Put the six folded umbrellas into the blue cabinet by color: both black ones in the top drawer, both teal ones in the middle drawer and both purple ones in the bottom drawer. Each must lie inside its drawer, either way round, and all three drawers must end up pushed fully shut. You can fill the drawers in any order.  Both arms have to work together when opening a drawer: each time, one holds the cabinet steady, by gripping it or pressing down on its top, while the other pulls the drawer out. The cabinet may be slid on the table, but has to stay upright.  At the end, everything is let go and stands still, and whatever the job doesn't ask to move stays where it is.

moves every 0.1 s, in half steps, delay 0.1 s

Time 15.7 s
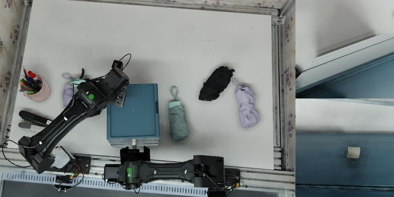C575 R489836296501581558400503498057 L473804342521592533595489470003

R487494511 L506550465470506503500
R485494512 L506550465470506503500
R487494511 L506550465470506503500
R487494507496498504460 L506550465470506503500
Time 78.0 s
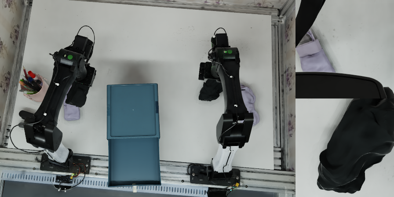C575 R568829363506600501598494482087 L438816359497600509596505472055

R530532533503550508500 L504396481526560499490
R528536533503548506500 L508400479526558499490
R523536532503542506500 L510408477526554499490
R519532528503534506500 L510422479524546498490
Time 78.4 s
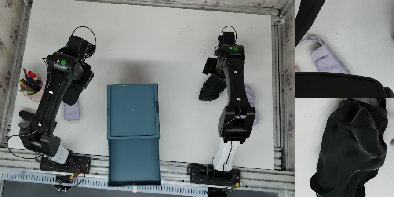C575 R573835366504600499591496459087 L438805358500598518586509449055

R515526525503528506500 L510434479520538498490
R512522523502524504500 L512440481518532496490
R510520519502520504500 L514444482517528494490
R508520517502516504500 L514446482517524494490
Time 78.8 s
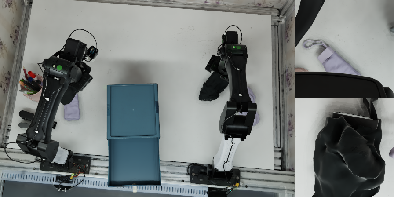C575 R576840369502600499585498447087 L438800356501597522577513437055

R508518515502514504500 L514448482517522494490
R507518511500512502500 L514448484517522492490
R509522509498512502500 L514448484517520492490
R507522507498510502500 L515450486515518492490
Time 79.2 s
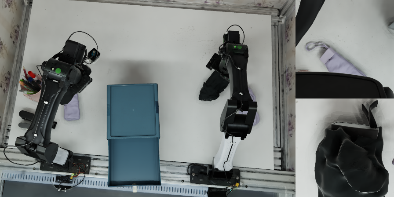C575 R576841371501600501581500441087 L438798354502597524572515432055

R507518505498508502500 L515452488515514492490
R502512502 L513458489513512491490
R502510500 L513462491513510491490
R500510498 L511462491513510491490
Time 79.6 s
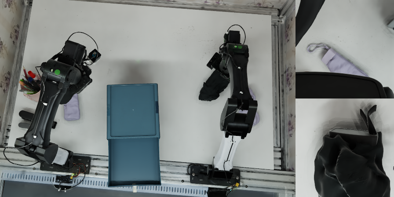C575 R577843372501600501579500439087 L439796354503597525569516430055

R500510498 L511462491513508491490
R502510498 L509466493511506493490
R502508498 L508478495508504495490
R502504498 L506494499
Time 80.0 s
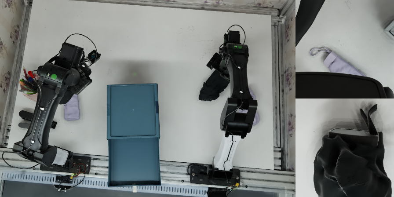C575 R577844372500600501579500438087 L439792353507595530568518429055

L502504502
L502506502
L500506504
L500506504
L500506504
L500506504
L500506504
L500504502
L500504502
L500504502
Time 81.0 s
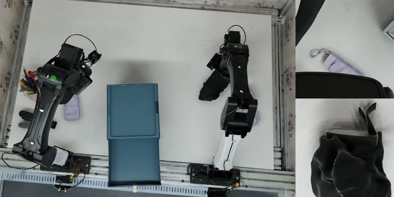C575 R577844371500600500578500438087 L440791353508595531567517428055

hold
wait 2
L510496481502516500490
L518488460504532498490
L526482441508546497490
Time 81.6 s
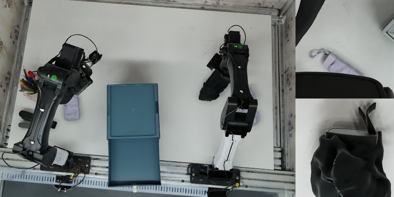C575 R577844371500600500578500438087 L441792352508595529565517426055

L527470429512552495490
L528466423513554493490
L528470425513554493490
L528478425511554493490
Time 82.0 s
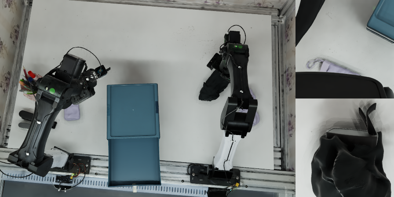C575 R577844371500600500578500438087 L445788343517593532546521414055

L530480425509554493490
L530482425509554493490
L530482425509556491490
L528486423507556491490
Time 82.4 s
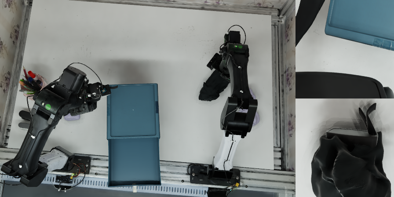C575 R577844371500600500578500438087 L450786333528591531522525406055

L528488423507556491490
L532490420505556491490
L532492420505556491490
L532494422503556492490
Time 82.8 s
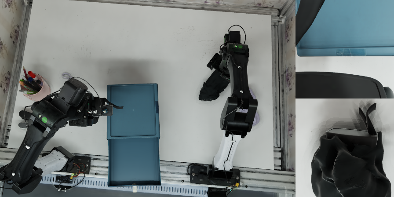C575 R577844371500600500578500438087 L455784322539589525496528404055

L530494423503554492490
L530494423501554492490
L530492421501554490490
L528492421501554490490
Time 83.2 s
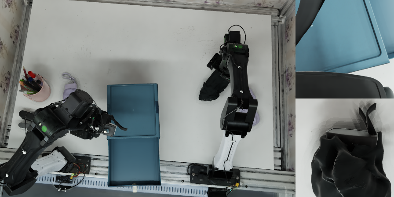C575 R577844371500600500578500438087 L461784311546587515470531410055

L526492421499554490490
L526492421499554492490
L528494421497552492490
L528494421497552492490
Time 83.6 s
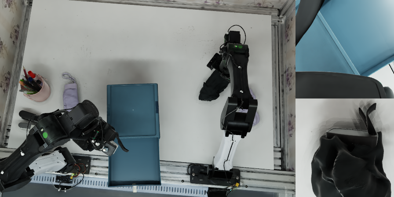C575 R577844371500600500578500438087 L466783299550586502447532422055

L528494423495552494490
L531496426495552494490
L533494426495552494490
L533492426495552494490
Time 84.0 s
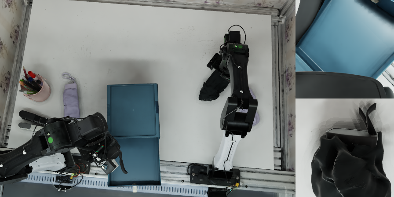C575 R577844371500600500578500438087 L470784287548587487427531439055

L532488424495554492490
L533486426495554492490
L533486426495554492490
L531488426495552494490
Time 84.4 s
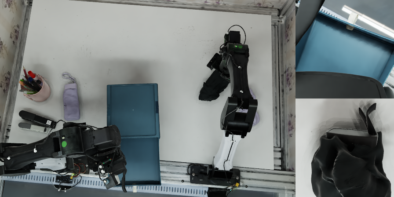C575 R577844371500600500578500438087 L475786276540588474412528461055

L528492425494552499490
L517518454490540505490
L506544481489530513490
L492568503488522519490
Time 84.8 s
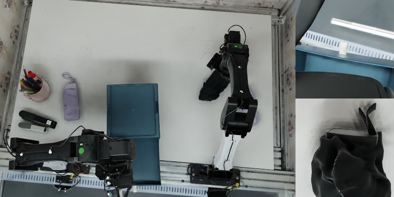C575 R577844371500600500578500438087 L480789267529589465405525482055

L492558505488516517490
L495558507488516517490
L497560506486516518490
L494552519493514515490
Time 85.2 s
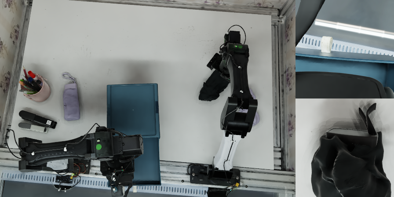C575 R577844371500600500578500438087 L479800270516591461401513489055

L491538531501510512490
L492518541507508505490
L487516550513506505490
L486526538523504510490
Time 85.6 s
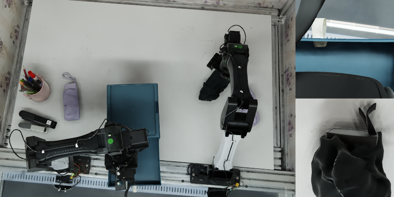C575 R577844371500600500578500438087 L481806275511592462401509493055

L482534522531504513490
L483526514529502511490
L485526512529500511490
L487524511527496509490
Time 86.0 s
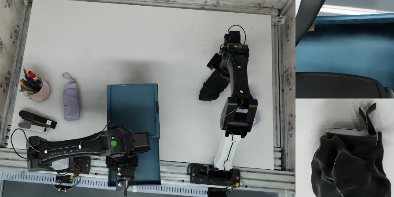C575 R577844371500600500578500438087 L480811278507596474400506498055

L485526512527496511490
L487516509521494508490
L487514509519494508490
L487516509519494508490
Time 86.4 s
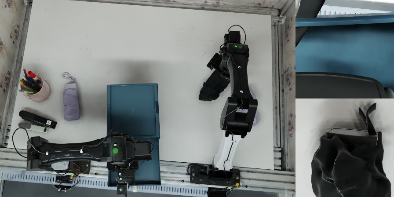C575 R577844371500600500578500438087 L480814278505599487400504499055

L485520508521496510490
L485520508521496512490
L485516508517496510490
L485512510513494509490
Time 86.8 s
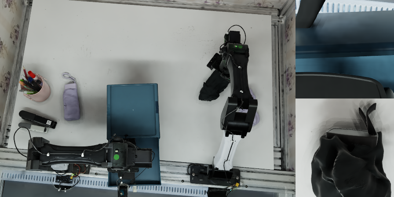C575 R577844371500600500578500438087 L480816278503600495400503500055

L485508510507494507490
L485504508505496508490
L484502506503496508490
L483502506503496508490
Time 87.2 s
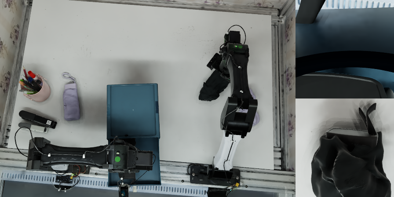C575 R577844371500600500578500438087 L480817278503600499400503499055

L482502504501498508490
L484502504501498508490
L488502501
L494500501
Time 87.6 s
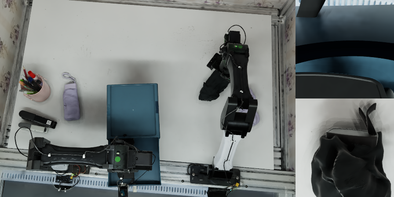C575 R577844371500600500578500438087 L479817279500600499400500497055

L496500500
L500500502
L500500502
hold
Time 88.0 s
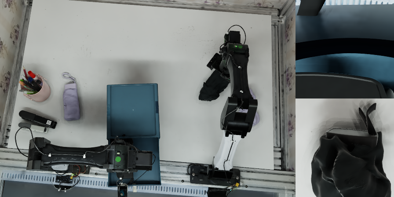C575 R577844371500600500578500438087 L478817279499600499400499497055

hold
R500520500500498502500 L502500500500502498516
R502538502500496502500 L502500500500502498516
R502556500 L502500500500502498514
R500568498
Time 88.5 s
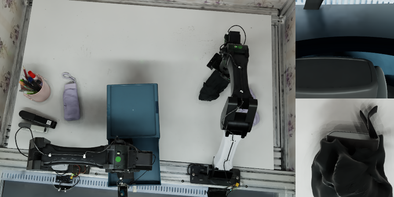C575 R578846372500600501579500438087 L478817279499600500400499497069

R498572500 L500470496499500490500
R498576502 L501440492498500480500
R498562502 L501438494498500480500
R498554500 L501420492497500474500
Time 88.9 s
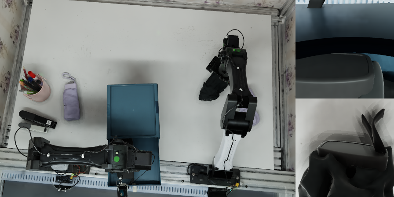C575 R578853372500600501579500439087 L479814279502600500400502497070

R498548500 L501414488497500472500
R498542496 L501432490498500478500
R497536492494496503500 L500426500497494472500
R497530492494496503500 L499422510495486470500
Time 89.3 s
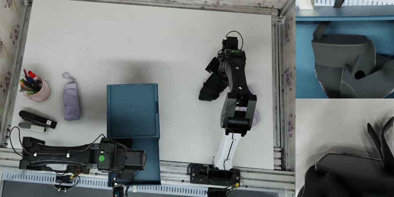C575 R578857373500600502579501439087 L479803278515599499401515498070

R497526490494498503500 L501424514495484470500
R497526490494498503460 L504422522494480462500
R497526490494498503460 L503428526494476458500
R497524490494498503460 L504428540492466463460
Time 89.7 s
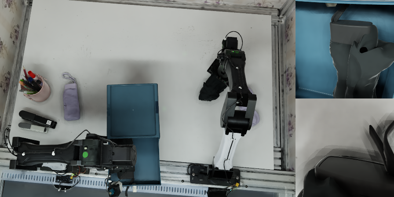C575 R578857373500600502579501439060 L478794281527596499404527491070

R497520490494498503460 L511422549491458467460
R497494490494498501460 L514440557487452475460
R497470490494500501460 L510464557486450483477
R495440486496500500460 L508494557483450492487
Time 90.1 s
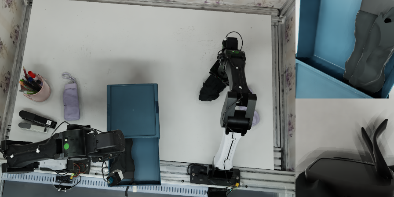C575 R578858373500600502580501440048 L477784290540591505413540471014

R494414484 L508506556483450494500
R492388483502500500490 L510520555482452498500
R491368487508500499490 L514530555482452500500
R493378489510500499490 L518522538486466497500
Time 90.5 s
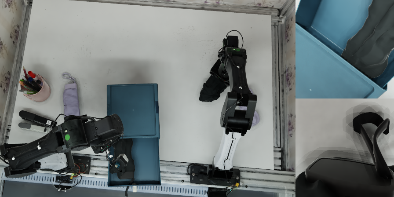C575 R578854370499600497580498440048 L475786300537592510424536446004

R488376485512490499490 L520522540486466497500
R482378478514478497490 L519522546486462499500
R475382468514464495490 L518516538473426493500
R468380467513454493490 L520510520462394486500
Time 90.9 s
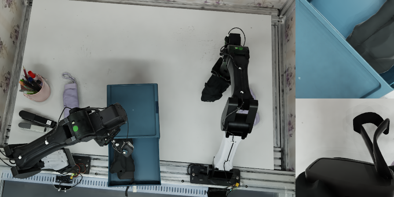C575 R577844368499600497583499444048 L475791307531595511435529430004

R466384463513450493490 L519500506456370478500
R470394459511448491490 L517496504451356477500
R473398456511448491490 L516496502449348477500
R475398454513446491490 L516496502447344475500
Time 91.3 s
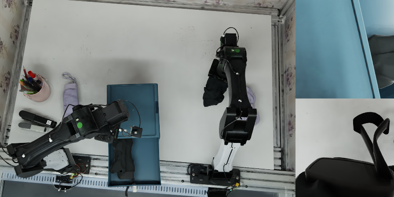C575 R572833364501600501594500465048 L475792308529595511488515402004

R475400452513446491490 L514502523458370484500
R475402450513446491490 L512510541471400491500
R475404450513446491490 L512504559479422496500
R475406450513446491490 L511492563485434495500
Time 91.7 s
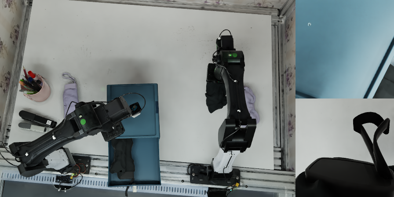C575 R568824360502600505600498490048 L474794311525596510547497412004

R475406450513446491490 L511480567491442491500
R475406450515446490490 L507480566495444490500
R475406450517446492490 L505486564497446490500
R475404450519446494490 L505490566497448492500
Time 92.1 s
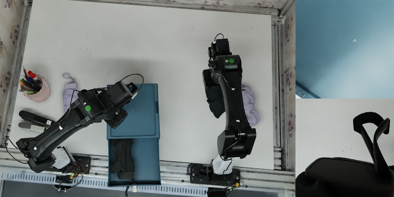C575 R563817354503600507599496517048 L474793321522597512571492430004

R477406452520448496490 L505496566499450492500
R477412456520454496490 L507498564499454492500
R480420464520462498490 L506498554501460494500
R483426470520468498490 L509500549505466491500
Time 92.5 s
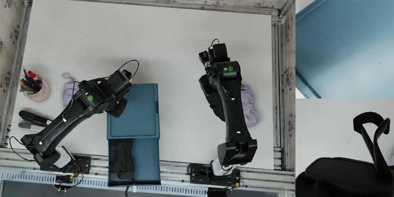C575 R559809348502599512591493542048 L473795329519597513587490451004

R485432473520474500490 L510500543507472491500
R487436475518478500490 L510502541507476493500
R488438477518482500490 L508508537508480495500
R488438477518484500490 L508512537506482495500
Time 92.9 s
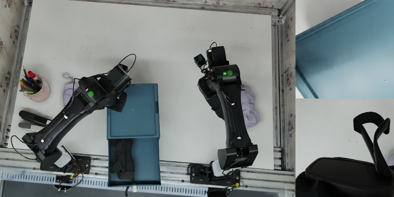C575 R558806346502599513586492551048 L473795333520597516591488460004

R488438479520486502490 L508514535506482495500
R490438479520486502490 L508512537506482495500
R492440481520488502490 L507508533506486497500
R492444483518492502490 L507506529506490497500
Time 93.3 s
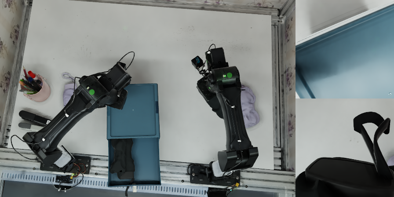C575 R557805345501599515582491556048 L473797335519597517593488466004

R493448487517494504490 L506504523506492497500
R493450487517496504490 L508502521506494497500
R493450489517498504490 L506502519506494497500
R495452488517498504490 L506500519506496497500
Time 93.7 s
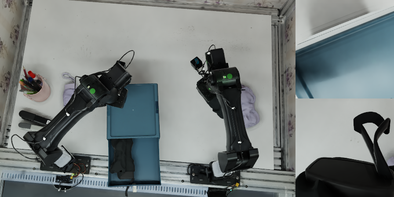C575 R557804344501599515581490558048 L473797336519597517594488468004

R495458488514500503490 L506502517504496498500
R497472490510500501490 L503502512
R498490496 L503502506
R500504504
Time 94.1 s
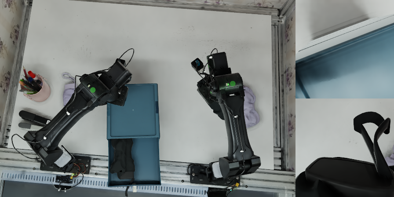C575 R556797342499598522580487558048 L474797338520596520594487469004

R501506506
R501506506
R501506506
R501506506
R501506506
R501506506
R499506506
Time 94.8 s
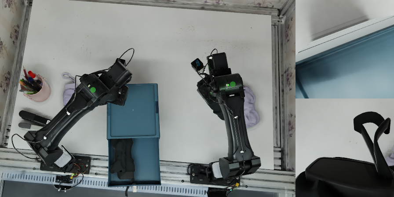C575 R556797342499598522580487558048 L474797338520596520594487469004

R500504504
hold
hold
hold
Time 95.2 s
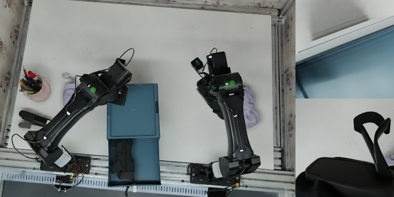C575 R556798343499598522580488558048 L474797338520596520594487469004

hold
R500502498499456490490
R500502498500410480490
R484494480502402482490
R470486459505412489490
R456480442508424497490
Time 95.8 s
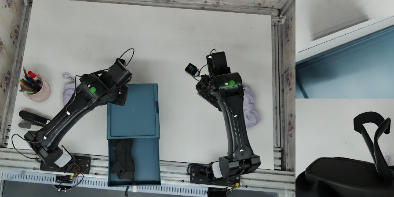C575 R555798342499598521558483580048 L474797338520596520594487469004

R450468429510432503490
R450464425513436507490
R450468425509440507490
R452476424507442507490
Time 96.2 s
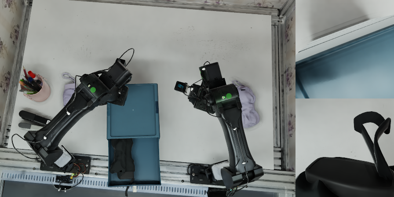C575 R546794333490596526525477594048 L474797338519596520594487469004

R450478427505442510490
R450480425505442510490
R450480425507442511490
R450482423505442512490
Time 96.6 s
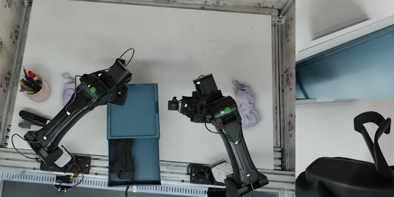C575 R539791324481595525503475597047 L474797338519596520594487469004

R452482423505444514490
R450484423503444514490
R450486423503444514490
R450486423501444514490
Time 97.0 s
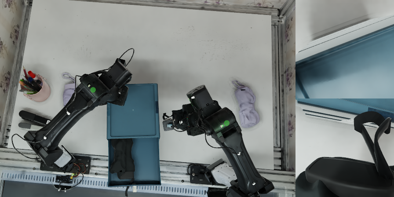C575 R531789314469593521478471593047 L474797338519596520594487469004

R450486423499444512490
R450486423499444512490
R450486423499444512490
R450484423497444514490
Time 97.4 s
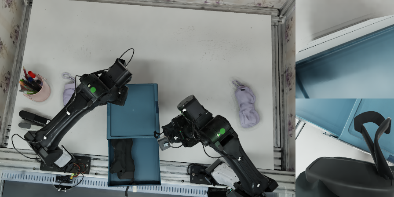C575 R523788304461591512454470583047 L474797338519596520594487469004

R452482423497446514490
R452480424497446514490
R450478425495444515490
R446478427493444515490
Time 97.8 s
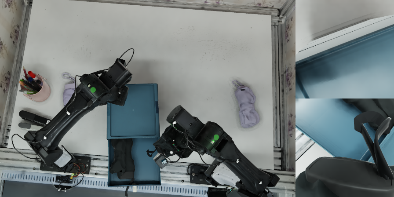C575 R515787293456590499434469568047 L474797338519596520594487469004

R446480427493444513490
R448484425491444513490
R450482425491444513490
R450482425491444513490
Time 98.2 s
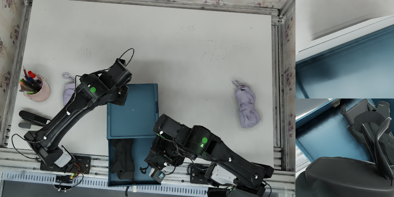C575 R507786282457589484419469549047 L474797338519596520594487469004

R448482423491444513490
R450486423489444513490
R452488423487444513490
R467516451486456503490
